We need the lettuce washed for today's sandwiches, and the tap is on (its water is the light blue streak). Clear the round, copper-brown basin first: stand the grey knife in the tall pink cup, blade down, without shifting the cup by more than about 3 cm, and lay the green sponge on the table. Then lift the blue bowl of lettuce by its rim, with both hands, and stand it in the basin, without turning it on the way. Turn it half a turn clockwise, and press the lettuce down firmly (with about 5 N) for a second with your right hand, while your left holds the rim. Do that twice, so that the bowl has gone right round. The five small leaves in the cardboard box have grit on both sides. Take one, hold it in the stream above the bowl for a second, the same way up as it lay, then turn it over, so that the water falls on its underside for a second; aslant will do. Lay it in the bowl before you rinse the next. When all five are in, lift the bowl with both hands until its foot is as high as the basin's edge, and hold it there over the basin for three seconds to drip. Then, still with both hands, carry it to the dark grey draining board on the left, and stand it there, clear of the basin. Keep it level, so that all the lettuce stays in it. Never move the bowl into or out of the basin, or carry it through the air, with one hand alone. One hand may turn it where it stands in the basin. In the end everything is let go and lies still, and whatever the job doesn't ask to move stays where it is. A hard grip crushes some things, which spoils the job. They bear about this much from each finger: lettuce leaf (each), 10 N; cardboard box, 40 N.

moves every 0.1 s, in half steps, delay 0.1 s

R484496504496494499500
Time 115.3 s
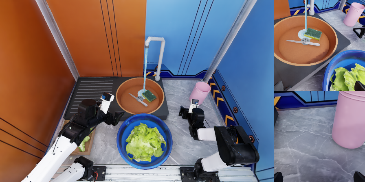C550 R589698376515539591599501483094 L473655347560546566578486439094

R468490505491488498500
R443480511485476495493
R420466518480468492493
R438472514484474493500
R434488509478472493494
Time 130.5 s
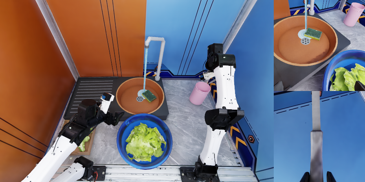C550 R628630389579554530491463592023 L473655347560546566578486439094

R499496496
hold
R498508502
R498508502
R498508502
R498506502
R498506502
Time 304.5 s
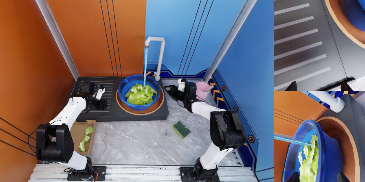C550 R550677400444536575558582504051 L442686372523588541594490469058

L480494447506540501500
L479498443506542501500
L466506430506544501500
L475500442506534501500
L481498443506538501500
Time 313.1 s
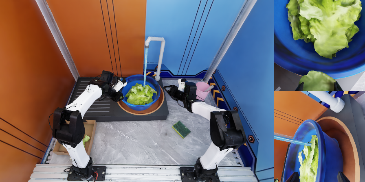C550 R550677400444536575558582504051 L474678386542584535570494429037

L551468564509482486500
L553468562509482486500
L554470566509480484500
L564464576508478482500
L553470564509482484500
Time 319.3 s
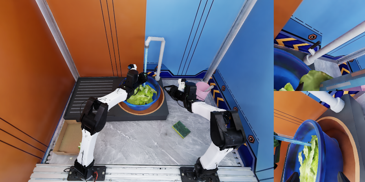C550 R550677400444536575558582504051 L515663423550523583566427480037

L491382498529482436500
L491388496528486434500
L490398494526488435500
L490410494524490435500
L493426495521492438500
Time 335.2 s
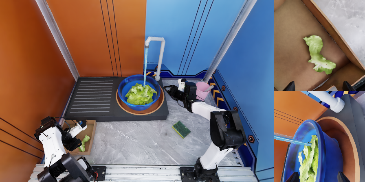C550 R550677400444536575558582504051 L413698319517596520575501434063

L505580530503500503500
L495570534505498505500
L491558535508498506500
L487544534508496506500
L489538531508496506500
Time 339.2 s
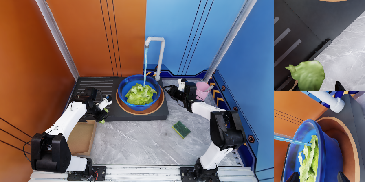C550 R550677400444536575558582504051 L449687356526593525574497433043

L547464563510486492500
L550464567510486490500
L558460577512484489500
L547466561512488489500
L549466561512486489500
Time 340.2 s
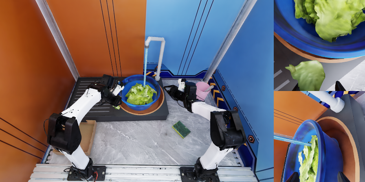C550 R550677400444536575558582504051 L470680376531589533582493443043

L565462578513482485500
L553468564511486487500
L551468564511486485500
L554468568513484485500
L565464580514484482500
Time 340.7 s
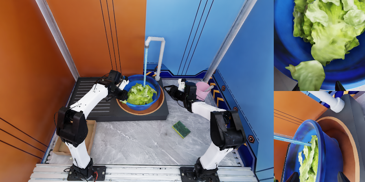C550 R550677400444536575558582504051 L479677386533586538586489450043

L553470564513486485500
L555470561513486485500
L556468565513484483500
L567464579514482480500
L556472565513488483500
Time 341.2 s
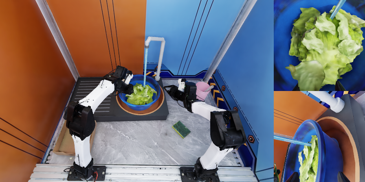C550 R550677400444536575558582504051 L490675397536582544589484457043

L555474563513486483500
L556474565512486481500
L567468579513484477500
L555474561512488481500
L552478556510488481500
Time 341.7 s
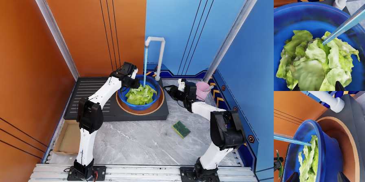C550 R550677400444536575558582504051 L501674408541577549590476464043

L546478551511488483500
L548472557513488483500
L542478548511490483500
L534482540510492488500
L528484533508492488500
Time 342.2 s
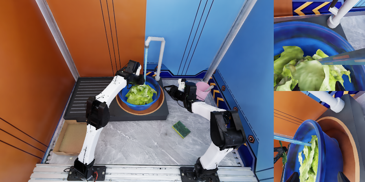C550 R550677400444536575558582504051 L509673416544572554590469469043

L525482531508494490500
L522484526506494492500
L520486524506496492500
L519490520506496492500
L517492521505496495500
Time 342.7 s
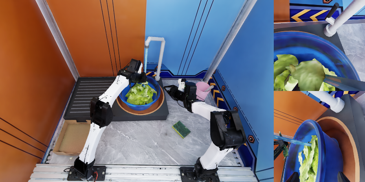C550 R550677400444536575558582504051 L513672420545569556589465471043

L517490519507498494500
L514488515507498496500
L508494508
L508492508
L506492509
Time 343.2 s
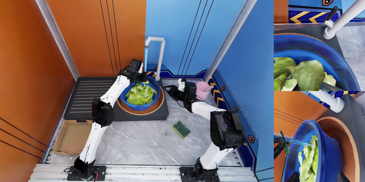C550 R550677400444536575558582504051 L514672422546568557589464472043

L506492509
L506492509
L506492509
L504492507
L503492505
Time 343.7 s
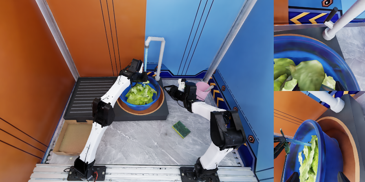C550 R550677400444536575558582504051 L515671422545568558589464472043

L501494504
L500496502
hold
hold
hold
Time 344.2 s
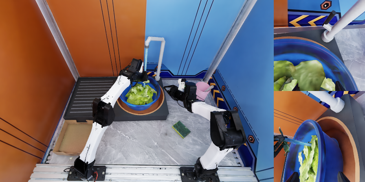C550 R550677400444536575558582504051 L515671423546566559589464472043

R493500497
R487500497
R489500496
R491500498
R493500497
R495500497
R495500497 L500494500501496494500
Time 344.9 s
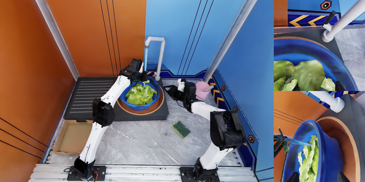C550 R550678400444536575558581504051 L515671423546566559589464472043

R495500497 L500486500503490487500
R495500497 L498474500509484475500
L498436498517478465500
L501386504528474453500
L507354511537472445500
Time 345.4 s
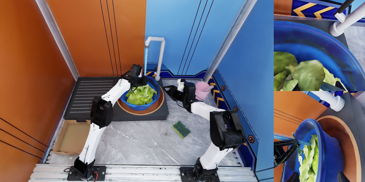C550 R549678400444537575558582503051 L514680422545567559589458481043

R500496500 L507354511538472442500
R500496500 L506372507534474443500
R500496500 L503388505530476442500
L501394504526476441500
L498390502526478441500
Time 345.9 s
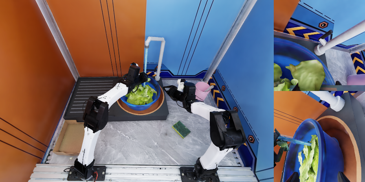C550 R549678400444536575558582503051 L515668423549544575576436488043

L496382499527480439500
L495380495527484439500
L492378494527484437500
L492382492527488437500
L492386490527488437500
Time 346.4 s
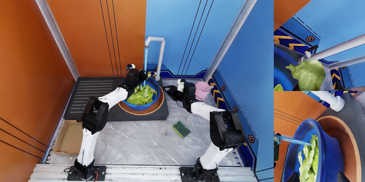C550 R549678400444536575558582503051 L515661425549522584554417489043

L491388486525492437500
L489388486525494437500
L488394484525496437500
L488402484523496437500
L490414484521500438500
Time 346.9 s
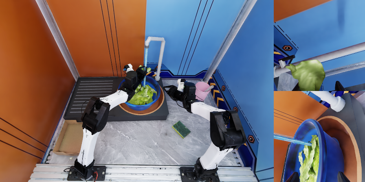C550 R549678400444536575558582503051 L514649425547495588524405482043

L491428486519502438500
L491446488517504441500
L492464492514506444500
L494468493512508446500
L494460491514510446500
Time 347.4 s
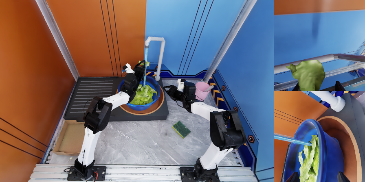C550 R549678400444536575558582503051 L513639424540470587490405472043

L495446489518512443500
L493438487520514442500
L493440487520516444500
L493448487519516449500
L493460489516514460500
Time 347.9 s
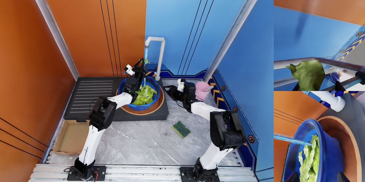C550 R549678400444536575558582503051 L512633425532451581459416466043

L495466489512514464500
L497468488513514466500
L498468490513514466500
L500474492510514471500
L501480494508512474500
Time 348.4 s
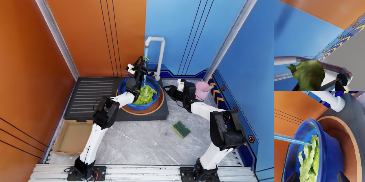C550 R549678400444536575558582503051 L511627424525438574439430463043

L501486494506510482500
L501490496504506489500
L503496495501504496500
L503498497
L506498499
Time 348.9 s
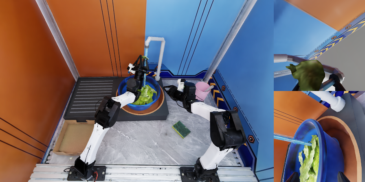C550 R549678400444536575558582503051 L511625423522433571431438463043

L506498499
L506500499
L506502499
L504502501
L504502501
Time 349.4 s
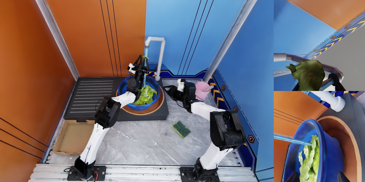C550 R549678400444536575558582503051 L511625423522433571430438463043

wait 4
R486508520
R471516537
R473516537
R484520528
R499520515
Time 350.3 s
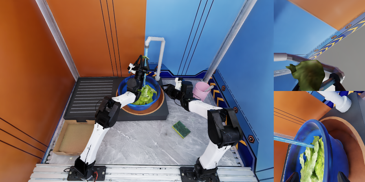C550 R545678403443536574558581505051 L511625423522433571431438463043

R503514514
R503512512 L498506498495498505500
R502506508 L497512497492494510500
R501500504 L492522494486490520500
R500496502 L489518486483486526500
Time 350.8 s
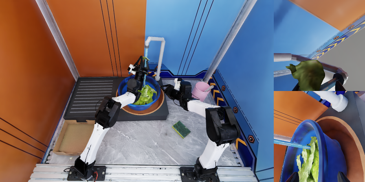C550 R545680404444537575558581503051 L512630424524437574433434465043

L480498476483484533500
L475476469487482534500
L472472467486482538500
L475484469484482540500
L478504474481482545500
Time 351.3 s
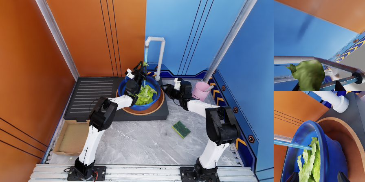C550 R545680405444536575558582504051 L511638422531456584452416473043

L478516476480482548500
L479522478478484550500
L477522479478484550500
L474518477480486550500
L472518476480486550500
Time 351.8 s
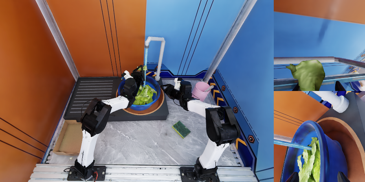C550 R545680405444536575558582504051 L510645419535479591481403485043

L470522476479488552500
L470526476479490552500
L470528474479490554500
L470530474479492554500
L469532472479494554500
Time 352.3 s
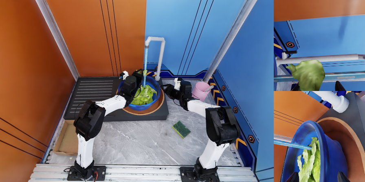C550 R545680405444536575558582504051 L508652416536504593511401500043

L467530473479496554500
L467524473479496554500
L468514474481498553500
L468504476483500553500
L468500474485502553500
